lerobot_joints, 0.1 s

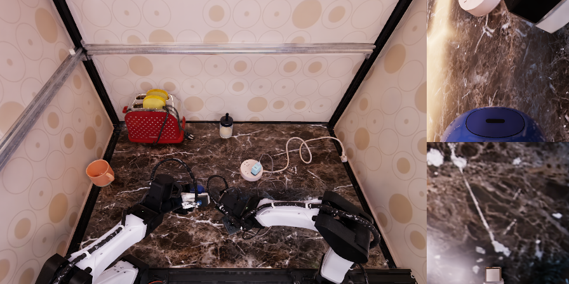R joints 60 101 55 -28 11 30, 203 -16 15, 29 14 -95, 47 -88 1, 23. L joints -25 61 27 -1 16 66, 269 127 126, 58 -59 -56, -74 -9 -67, 55. Camera -124 62 885, 64 0 -77, 0 -100 1
{"right_j1.pos": 60.2, "right_j2.pos": 101.4, "right_j3.pos": 55.3, "right_j4.pos": -27.8, "right_j5.pos": 10.6, "right_j6.pos": 29.8, "right_grip.pos": 25, "left_j1.pos": -25.3, "left_j2.pos": 61.2, "left_j3.pos": 26.8, "left_j4.pos": -1.3, "left_j5.pos": 16.4, "left_j6.pos": 66.1, "left_grip.pos": 59}

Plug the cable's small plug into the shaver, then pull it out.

{"right_j1.pos": 60.2, "right_j2.pos": 101.3, "right_j3.pos": 55.2, "right_j4.pos": -26.7, "right_j5.pos": 10.7, "right_j6.pos": 28.7, "right_grip.pos": 26, "left_j1.pos": -25.3, "left_j2.pos": 61.2, "left_j3.pos": 26.8, "left_j4.pos": -1.3, "left_j5.pos": 16.4, "left_j6.pos": 66.1, "left_grip.pos": 15}
